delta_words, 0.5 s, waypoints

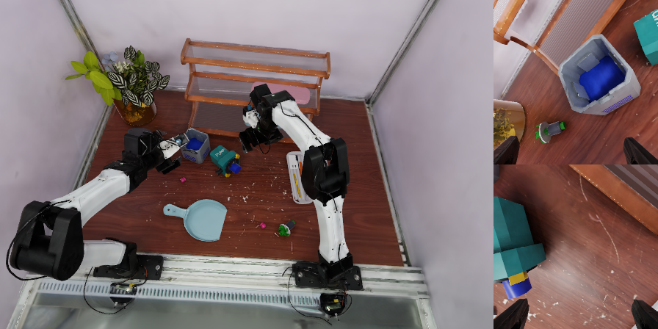R 53 782 540, -20 98 9, 87 14 47, 87. L -235 755 511, 29 59 75, 52 56 -64, 86. Camera 883, 2 86 51, 100 -2 0

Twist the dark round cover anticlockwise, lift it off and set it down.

R right 20 down 22 away 1 tipnear 4 cw 3 tipleft 3 open 1 L right 77 down 14 near 14 tipnear 20 cw 37 tipleft 31 close 1
